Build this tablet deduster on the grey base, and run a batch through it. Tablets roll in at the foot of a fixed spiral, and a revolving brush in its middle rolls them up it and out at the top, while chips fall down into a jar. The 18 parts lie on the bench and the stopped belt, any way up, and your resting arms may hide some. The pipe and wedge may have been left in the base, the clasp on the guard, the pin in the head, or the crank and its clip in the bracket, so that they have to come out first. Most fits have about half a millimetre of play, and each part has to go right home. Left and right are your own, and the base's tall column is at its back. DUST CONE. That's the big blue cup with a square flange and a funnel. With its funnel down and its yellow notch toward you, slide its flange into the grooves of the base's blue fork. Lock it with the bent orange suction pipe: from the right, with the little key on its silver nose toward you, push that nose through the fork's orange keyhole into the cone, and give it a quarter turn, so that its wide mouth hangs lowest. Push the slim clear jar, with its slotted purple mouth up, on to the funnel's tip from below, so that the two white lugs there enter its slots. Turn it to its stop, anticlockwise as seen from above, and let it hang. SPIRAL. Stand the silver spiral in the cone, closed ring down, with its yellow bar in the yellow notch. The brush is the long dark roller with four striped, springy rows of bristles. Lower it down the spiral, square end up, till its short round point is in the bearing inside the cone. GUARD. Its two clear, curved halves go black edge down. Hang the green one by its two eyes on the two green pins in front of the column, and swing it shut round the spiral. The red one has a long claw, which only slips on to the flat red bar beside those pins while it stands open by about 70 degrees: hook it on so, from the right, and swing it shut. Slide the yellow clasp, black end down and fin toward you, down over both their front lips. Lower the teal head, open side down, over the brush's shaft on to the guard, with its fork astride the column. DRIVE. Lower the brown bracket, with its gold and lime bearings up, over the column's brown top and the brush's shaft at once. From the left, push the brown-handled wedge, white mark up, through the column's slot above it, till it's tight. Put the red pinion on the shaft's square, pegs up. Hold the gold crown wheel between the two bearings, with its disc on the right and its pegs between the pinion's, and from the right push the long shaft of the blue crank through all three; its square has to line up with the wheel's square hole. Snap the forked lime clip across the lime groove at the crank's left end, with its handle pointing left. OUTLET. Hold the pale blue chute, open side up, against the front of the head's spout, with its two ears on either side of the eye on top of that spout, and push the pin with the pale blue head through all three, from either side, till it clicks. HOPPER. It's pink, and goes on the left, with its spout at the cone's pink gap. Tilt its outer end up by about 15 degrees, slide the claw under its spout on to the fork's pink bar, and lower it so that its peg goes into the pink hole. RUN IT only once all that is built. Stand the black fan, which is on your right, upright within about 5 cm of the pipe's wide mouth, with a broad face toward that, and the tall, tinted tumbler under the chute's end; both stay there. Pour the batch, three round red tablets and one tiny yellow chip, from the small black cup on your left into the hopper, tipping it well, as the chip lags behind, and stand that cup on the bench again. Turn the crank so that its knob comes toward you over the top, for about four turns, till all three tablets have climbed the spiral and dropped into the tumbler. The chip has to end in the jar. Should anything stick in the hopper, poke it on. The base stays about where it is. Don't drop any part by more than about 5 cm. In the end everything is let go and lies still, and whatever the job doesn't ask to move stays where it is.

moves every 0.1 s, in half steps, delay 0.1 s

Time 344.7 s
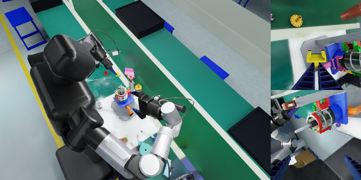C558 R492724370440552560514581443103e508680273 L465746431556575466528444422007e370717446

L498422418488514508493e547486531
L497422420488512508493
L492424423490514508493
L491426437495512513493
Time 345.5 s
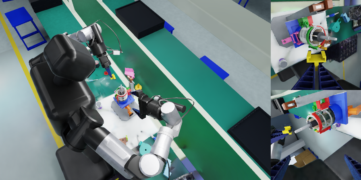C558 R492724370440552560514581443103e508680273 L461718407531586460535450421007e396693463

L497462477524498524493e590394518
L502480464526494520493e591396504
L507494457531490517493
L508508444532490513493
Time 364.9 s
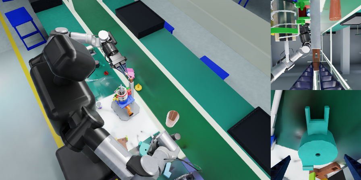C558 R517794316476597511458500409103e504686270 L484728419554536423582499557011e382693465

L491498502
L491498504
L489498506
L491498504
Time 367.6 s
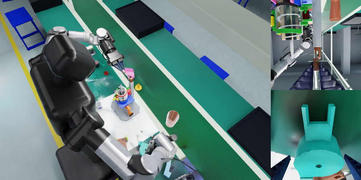C558 R515802318476597511458500409103e503691272 L480727424553536423583500556011e380692465

R496510499
R497506497498500500464
R498504498500500498464
R498502502500500500477
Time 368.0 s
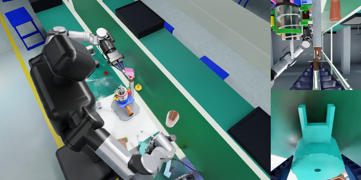C558 R514803317477597511458500409082e503692272 L480727424553536423583500556011e380692465

R500500500500500500485
R500500500500500500485
R500500500500502500485
hold
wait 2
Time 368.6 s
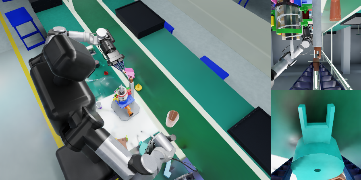C558 R514803317477597511458500409082e503690271 L480727424553536423583500556011e380692465

hold
R500478500
R500454500
R515430505502500498490
R528418514503498495490
R547434520504500493490
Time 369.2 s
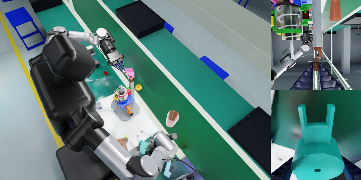C558 R517791318478597511457501410082e504685269 L480727424553536423583500556011e380692465

R556454526506500493490
R562462524508502492490
R539476517506502493490
R540476513503502495490
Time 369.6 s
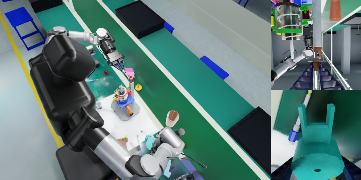C558 R527784323483597516457507410082e505681270 L480727424553536423583500556011e380692465

R551468517504502493490
R566460527506502489490
R537476516505500495490
R551468521506502493490e506506510
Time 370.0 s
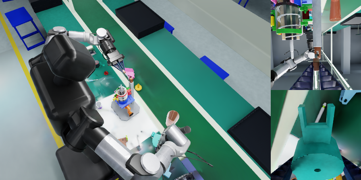C558 R536778326488597519456513411082e507680272 L480727424553536423583500556012e380692465

R573452530508502490490
R592436539512504484490
R584434537510504484490
R578426537512502482490
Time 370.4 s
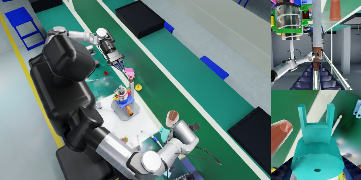C558 R552767332498597525456522413082e509679274 L480727424553536423583500556012e380692465

R574422537513500480490
R570416534513500478490
R566412535513500476490
R562406536514500474490
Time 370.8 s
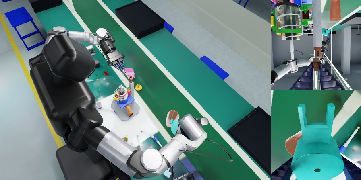C558 R567749340514592535461538416082e510674276 L480727424553536423583500556012e380692465

R555404537514498474490
R556402535514498474490e499488496
R556404535514498474490e500492500
R530442523509500486490
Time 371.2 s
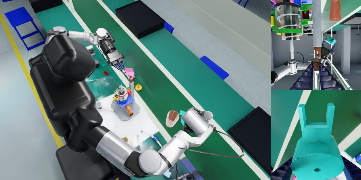C558 R577732347528586543468551420082e510671275 L480727424553536423583500556012e380692465

R508480508
hold
hold
hold
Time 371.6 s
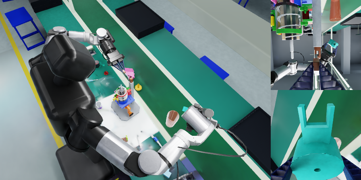C558 R578730348530585544469552421082e510670275 L480727424553536423583500556012e380692465

R497500503498498500490e502500502
R484508515497494503490e504500509
R464518533496488509490e510500519
R447524548493484513490e514500530
R435528555489478514490e518498539
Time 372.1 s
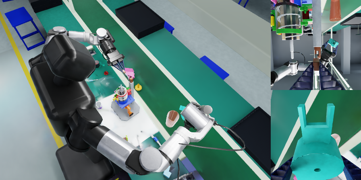C558 R572733353522588543472548417082e512670279 L480727424553536423583500556012e380692465

R421530561484474515490e520494547
R411530558481470514490e521490556
R407526551477468513490e519484562
R405522541473466512490e518476567
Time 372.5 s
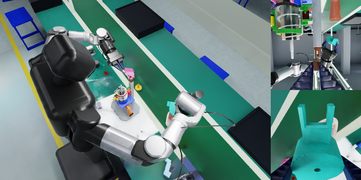C558 R554740365504594533486533407082e516667290 L480727424553536423583500556012e380692465

R410516525468466507490e513466570
R421508507462466504490e508460574
R435500490459466501490e502454574
R455490474458470495490e497448571
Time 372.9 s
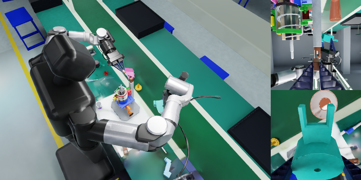C558 R536742366496600503512504401082e517659306 L480727424553536423583500556012e380692465

R472480461457476491490e490442565
R484468451455480488490e484442564
R499458447456484484490e479442559
R510450447461488483490e475444550
